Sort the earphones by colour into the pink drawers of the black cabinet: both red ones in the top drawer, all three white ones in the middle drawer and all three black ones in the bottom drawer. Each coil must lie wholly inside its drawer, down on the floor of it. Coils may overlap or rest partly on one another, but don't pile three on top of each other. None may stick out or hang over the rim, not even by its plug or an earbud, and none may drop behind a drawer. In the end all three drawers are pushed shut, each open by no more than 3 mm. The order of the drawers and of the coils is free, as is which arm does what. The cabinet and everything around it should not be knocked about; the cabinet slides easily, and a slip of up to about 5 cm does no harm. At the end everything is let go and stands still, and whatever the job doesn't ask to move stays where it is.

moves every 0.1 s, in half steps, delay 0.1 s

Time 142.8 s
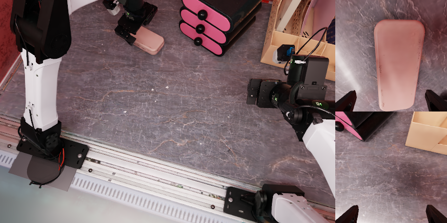C566 R567646334503575566600500496085 L474660392500598519555484582089

L505458517517500493500
L502468514513500496500
L498468509512500497500
L498468507510500499500
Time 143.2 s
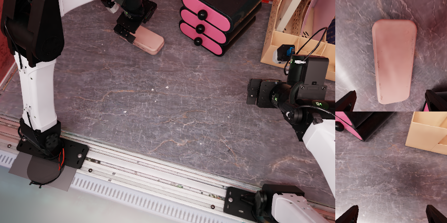C566 R567646334503575566600500496085 L475659393502597523554480582089

L498468507510500497500
L500468506508500498500
L501476504506500498500
L501490502
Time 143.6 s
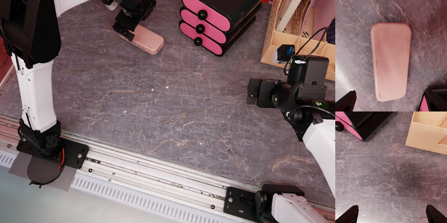C566 R567646334503575566600500496085 L475655394503596526554476581089

hold
hold
hold
hold
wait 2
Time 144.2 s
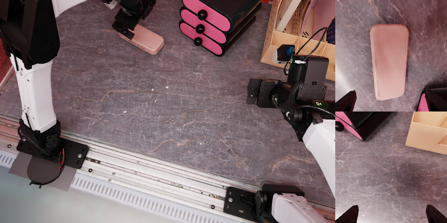C566 R567646334503575566600500496085 L475654394503596527554476581089

hold
hold
hold
hold
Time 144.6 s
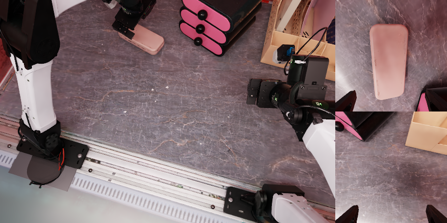C566 R567646334503575566600500496085 L475654394503596527554476581089

hold
hold
hold
hold
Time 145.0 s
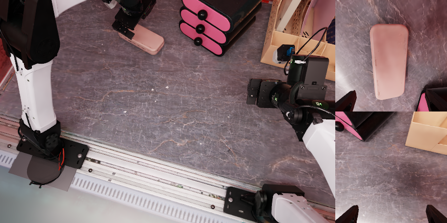C566 R567646334503575566600500496085 L475654394503596527554476581089

done
